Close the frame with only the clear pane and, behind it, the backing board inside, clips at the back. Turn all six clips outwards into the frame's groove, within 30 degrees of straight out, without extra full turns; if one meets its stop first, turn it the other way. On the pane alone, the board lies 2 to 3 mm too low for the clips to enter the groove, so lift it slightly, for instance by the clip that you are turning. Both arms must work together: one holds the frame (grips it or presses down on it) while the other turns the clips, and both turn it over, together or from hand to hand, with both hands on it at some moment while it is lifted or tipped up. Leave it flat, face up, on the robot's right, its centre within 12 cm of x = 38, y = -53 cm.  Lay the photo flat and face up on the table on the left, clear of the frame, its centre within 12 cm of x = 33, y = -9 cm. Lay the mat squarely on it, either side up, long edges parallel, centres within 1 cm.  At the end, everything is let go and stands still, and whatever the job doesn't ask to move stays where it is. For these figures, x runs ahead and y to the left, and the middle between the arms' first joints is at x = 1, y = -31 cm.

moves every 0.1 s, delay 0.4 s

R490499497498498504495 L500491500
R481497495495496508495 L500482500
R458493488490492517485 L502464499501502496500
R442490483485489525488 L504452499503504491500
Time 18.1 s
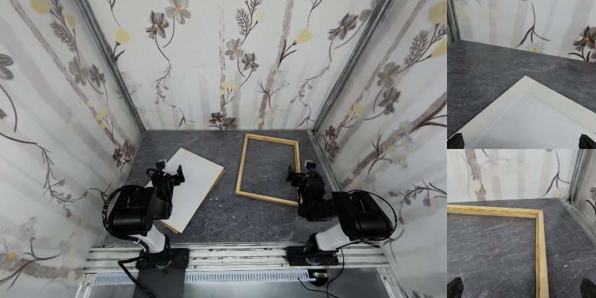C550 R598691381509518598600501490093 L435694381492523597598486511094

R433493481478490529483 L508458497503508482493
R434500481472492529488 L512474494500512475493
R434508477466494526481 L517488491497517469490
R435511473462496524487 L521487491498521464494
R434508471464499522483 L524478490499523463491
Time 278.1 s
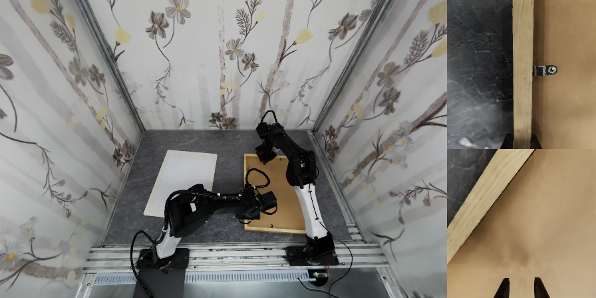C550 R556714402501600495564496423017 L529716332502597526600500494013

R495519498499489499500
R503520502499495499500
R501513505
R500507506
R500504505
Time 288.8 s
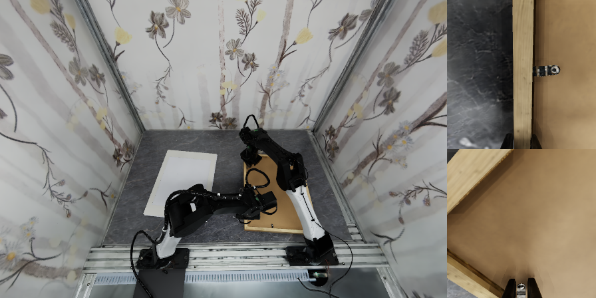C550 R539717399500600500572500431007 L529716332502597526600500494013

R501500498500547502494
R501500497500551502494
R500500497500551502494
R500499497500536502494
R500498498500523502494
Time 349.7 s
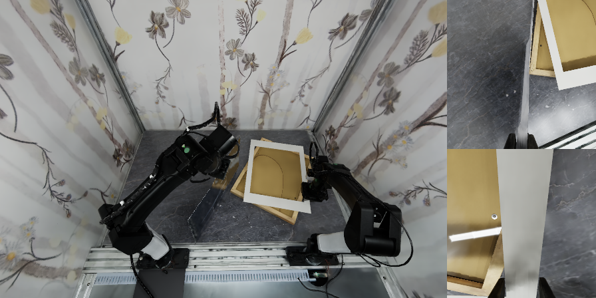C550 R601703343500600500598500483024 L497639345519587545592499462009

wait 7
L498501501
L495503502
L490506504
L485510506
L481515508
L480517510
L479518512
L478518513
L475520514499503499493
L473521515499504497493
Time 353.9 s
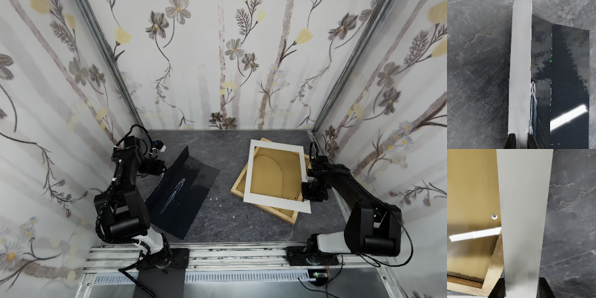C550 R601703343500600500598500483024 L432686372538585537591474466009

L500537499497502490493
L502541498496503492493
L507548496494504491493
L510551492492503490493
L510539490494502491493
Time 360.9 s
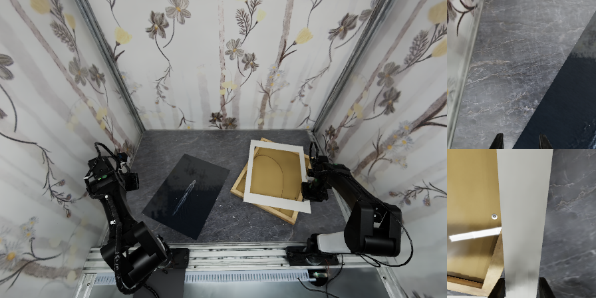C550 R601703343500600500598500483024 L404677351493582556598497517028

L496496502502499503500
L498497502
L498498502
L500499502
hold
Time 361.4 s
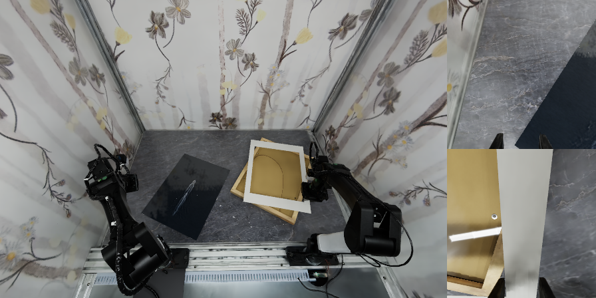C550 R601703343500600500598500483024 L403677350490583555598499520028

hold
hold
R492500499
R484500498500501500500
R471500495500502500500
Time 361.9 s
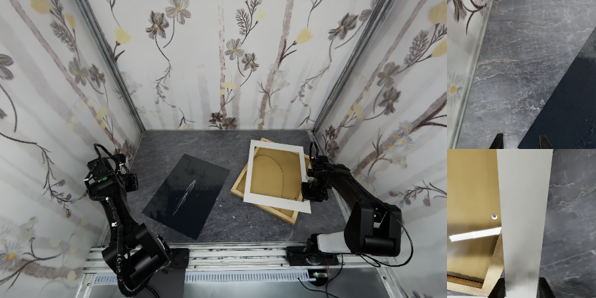C550 R601703343500600500598500483024 L402677350488582556598500520028

R462501492500504500500
R462501491500505500500
R462501491500507500500
R461501491500508500500
R460501490500508501500
R459501490500509501500
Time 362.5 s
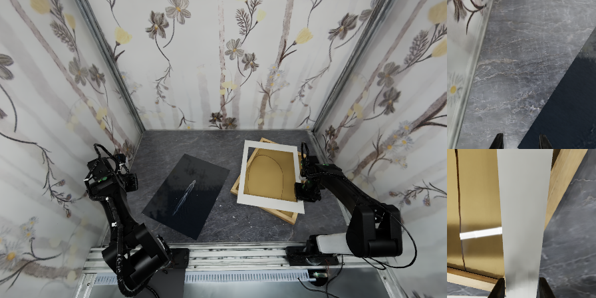C550 R591703342500600501599500485024 L402677350488582556598500520028

R459501491500509501500
R463501493499509500500
R462501496499509500500
R459499498500509500500
R455498499501508501500
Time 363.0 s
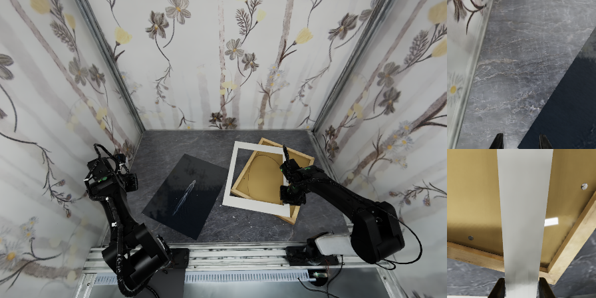C550 R575703338500600501598500482024 L402677350488582556598500520028

R454497498502508501500
R454498498501509501500
R454498498501508501500
R454499498501508501500
R453499497501508501500
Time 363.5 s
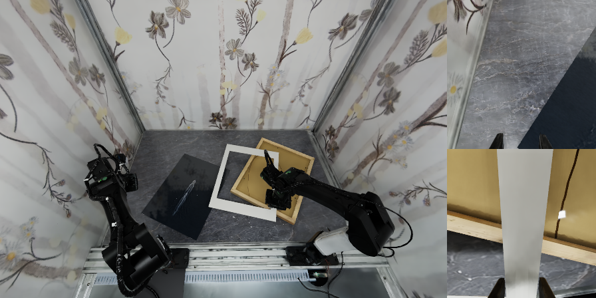C550 R559704333501600499598499478024 L402677350488582556598500520028

R454499497501507501500
R453499497501507501500
R454500496501507501500
R455500495500507500500
R456502494500506500500
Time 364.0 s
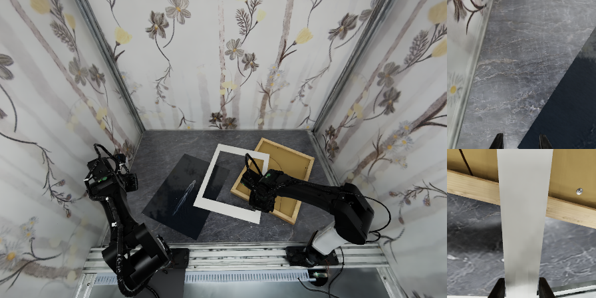C550 R541703331501600500596499474024 L402677350488582556598500520028

R457504493500506499500
R462505493499505499500
R462506492499505499500
R461507493499505498500
R465508493500504498500
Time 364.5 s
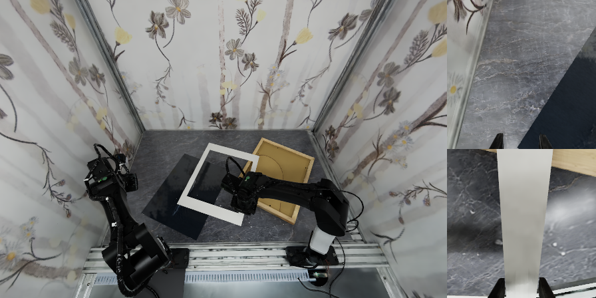C550 R522703328499600500595501469024 L402677350488582556598500520028

R464509492500504498500
R464510491500504498500
R466508493500504498500
R465510492500504498500
R467511492499504497500
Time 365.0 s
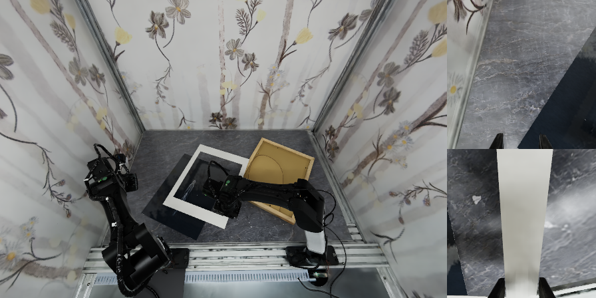C550 R506706325498600500594502466024 L402677350488582556598500520028

R476510494499503497500
R480512493499503497500
R485513493499502496500
R484512494500502497500
R485513494500501497500
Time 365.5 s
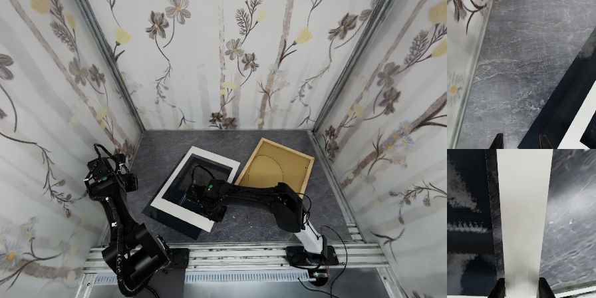C550 R490708323497600500593503463024 L402677350488582556598500520028

R489512494500501497500
R490510496500501497500
R492510497
R493509496
R496509496500500497500
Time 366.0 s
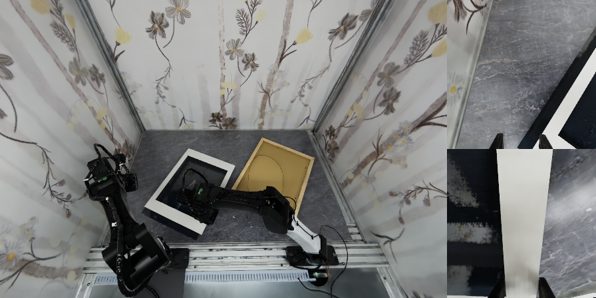C550 R483712321498600500592502461024 L402677350488582556598500520028

R496509496
R496509496
R495509497
R497508496
R499507497
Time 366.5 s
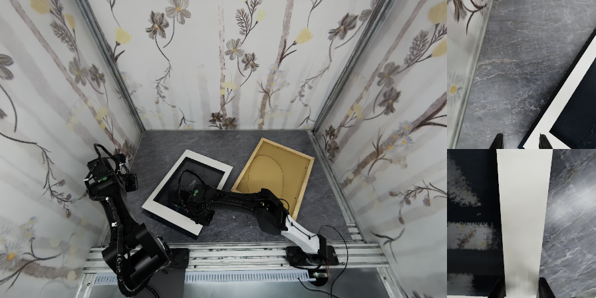C550 R479713321498600499592502460024 L402677350488582556598500520028

R500506497
R500506497
R500507497
R501507497
R501506498
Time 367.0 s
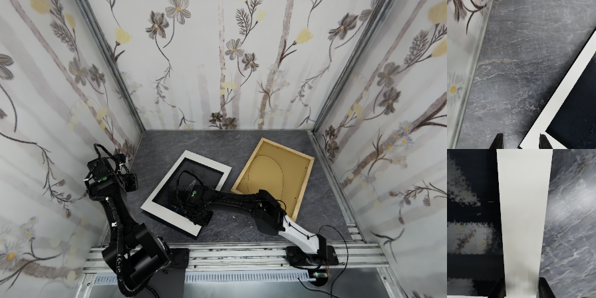C550 R478714320498600499592502460024 L402677350488582556598500520028

R501503499
hold
hold
hold
hold
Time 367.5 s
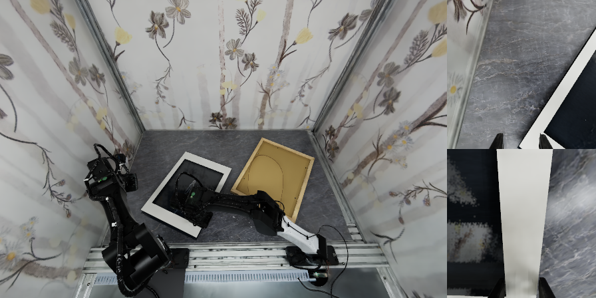C550 R478716319500600499592500460024 L402677350488582556598500520028

hold
hold
hold
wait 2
R499502499
R499503498501500500500
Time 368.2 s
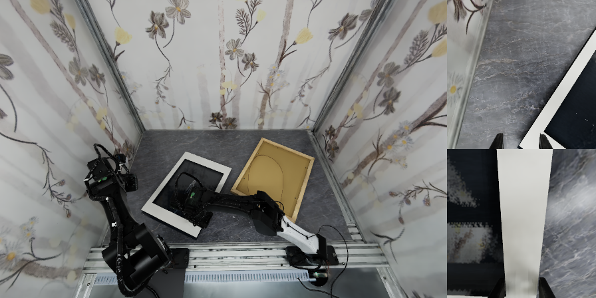C550 R478716319500600499592500460024 L402677350488582556598500520028

R498505496502499500500
R497508495
R498509496
R500510498
R502513500
R502515501
R502515501
R502515501
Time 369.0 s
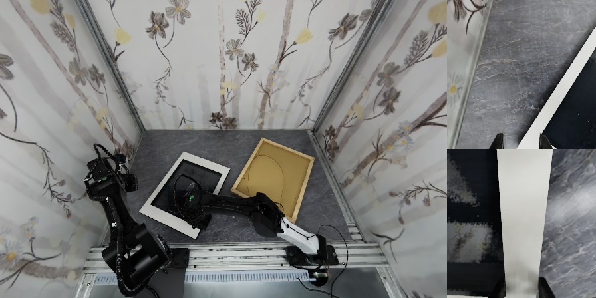C550 R476716318499600501592501461024 L402677350488582556598500520028

R503513500
R503510500
R502508501
R502508501
R502507500
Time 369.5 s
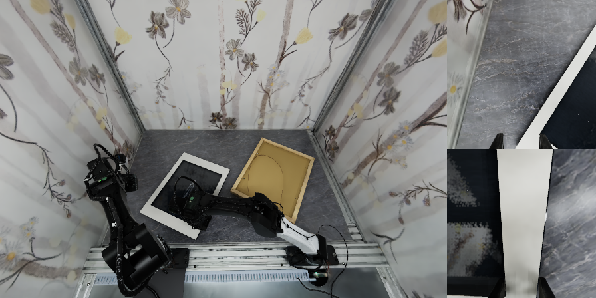C550 R476718318499600502592501461024 L402677350488582556598500520028

R502507500
R502507500
R502505500
R501503500
R501503500
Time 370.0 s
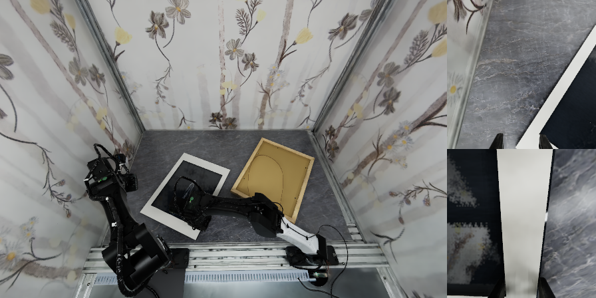C550 R476719318499600502592501461024 L402677350488582556598500520028

R501503500
R501502500
R501502500
R501502500
R501502499
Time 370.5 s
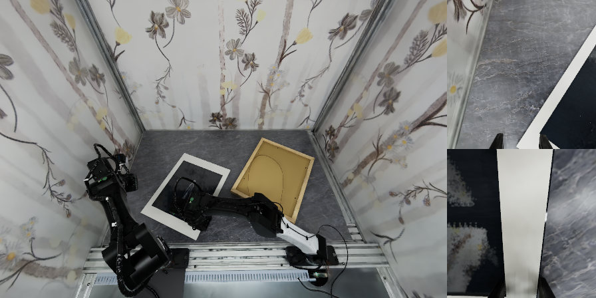C550 R477720318500600502592501461024 L402677350488582556598500520028

R501502499
R501502499
R501502500
R501502499
R501501499500500500517
R501501499500500500517
R502495499500500500511
R503489499
R503480499
R503471499
R503466499
R500463500
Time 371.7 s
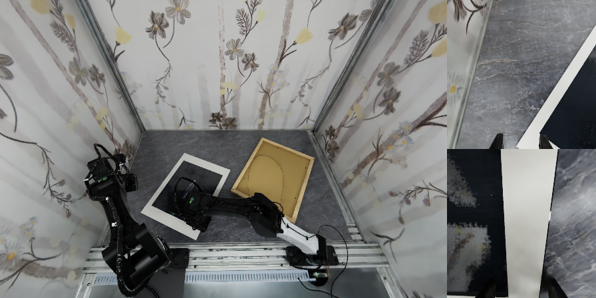C550 R476720318499600502592502461039 L402677350488582556598500520028

R506467503501498500500
R513471506502497500500
R524470512504494499500
R531462518506491501500
R521455521507491505500
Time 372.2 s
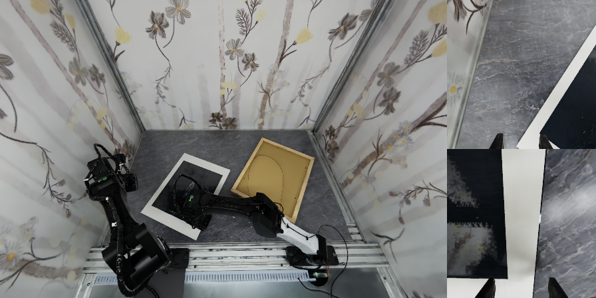C550 R477715318500600502592500461040 L402677350488582556598500520028

R518448524509490508500
R519450525509488508500
R520458520508489505500
R522458523508489505500
R524457525509488505500
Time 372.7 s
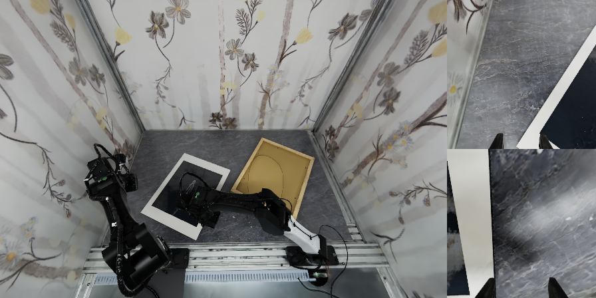C550 R488713321508600503594494466040 L402677350488582556598500520028

R526458523509488504500
R526455525511487505500
R527455525512486505500
R529457525512486505500
R529457527513486505500
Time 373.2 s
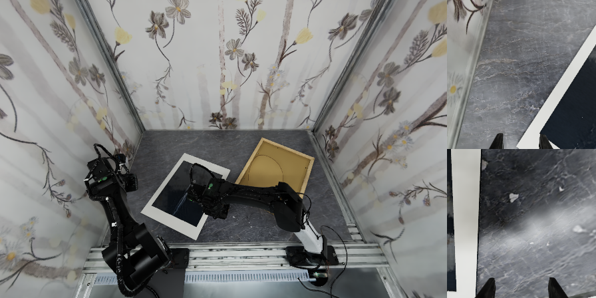C550 R499706328507599509597495476040 L402677350488582556598500520028

R529457528514485506500
R526459526513485505500
R527459526514485505500
R527458527514485505500
R527461525514485505500
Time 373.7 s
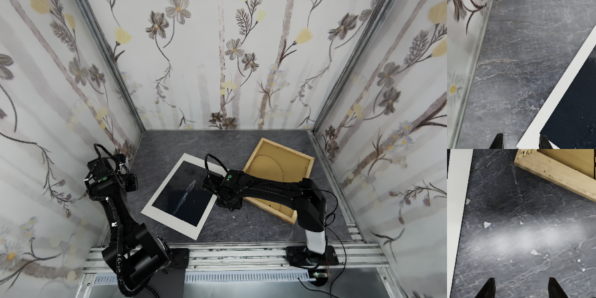C550 R512698336505598518599497489040 L402677350488582556598500520028

R527459526515485505500
R527459526515484505500
R528459526516484505500
R518465521513487504500
R515466519513488504500
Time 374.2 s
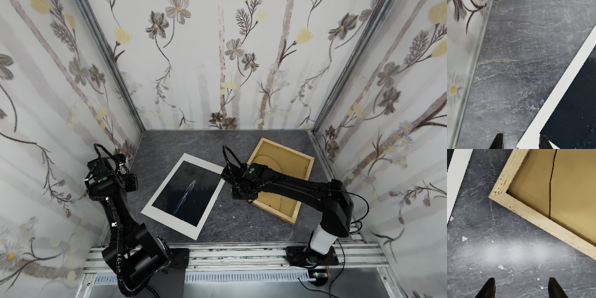C550 R526690344500596528600499503040 L402677350488582556598500520028

R512468518512489504500
R514470517512489504500
R513468516512491505500
R508469513511491506500
R504471511510492506500
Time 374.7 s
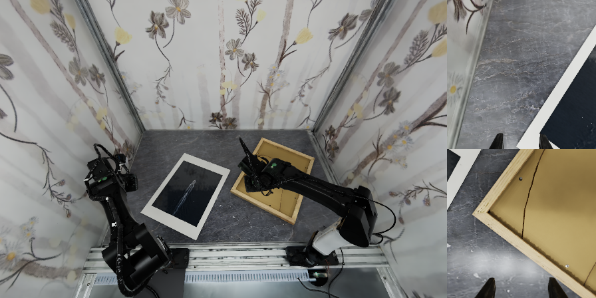C550 R536684351495593536599499516040 L402677350488582556598500520028

R500475508508493506500
R498475507508494506500
R499475507508494506500
R500474507508495507500
R501473508508495507500
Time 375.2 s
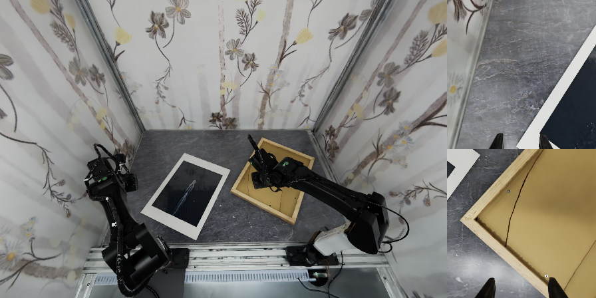C550 R543680356493591542597497523040 L402677350488582556598500520028

R500474507508495507500
R497475506507496507500
R495477504507496507500
R494477504507497507500
R494477504507497507500
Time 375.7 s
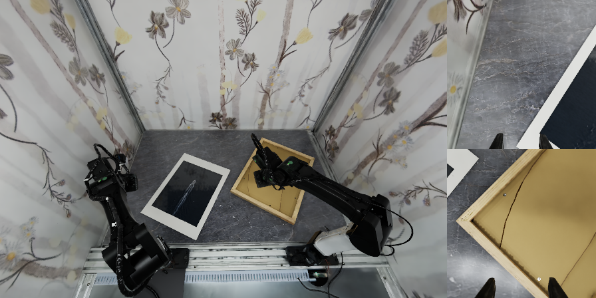C550 R545679357492590543596496526040 L402677350488582556598500520028

R494477504507498507500
R495479503506498506500
R496486503504499504500
R497492503
R497495503
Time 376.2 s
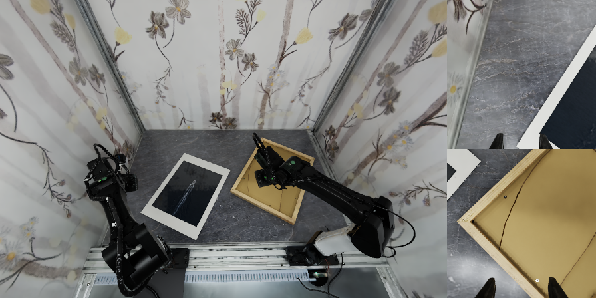C550 R546677358489589544596498528040 L402677350488582556598500520028

R498496503
R498496503
R499498502
hold
hold
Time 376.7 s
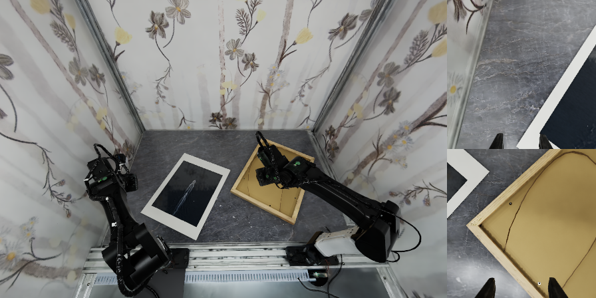C550 R545674358485587547595500530040 L402677350488582556598500520028

hold
hold
hold
hold
hold
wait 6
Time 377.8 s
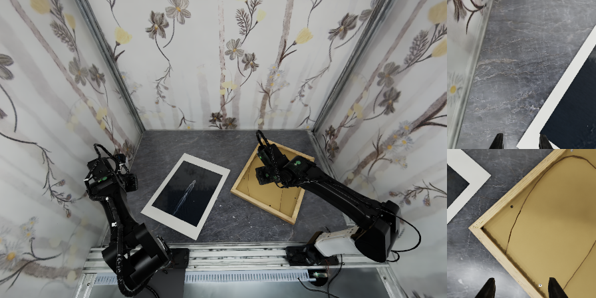C550 R544673359484586548595501530040 L402677350488582556598500520028

hold
hold
hold
hold
hold
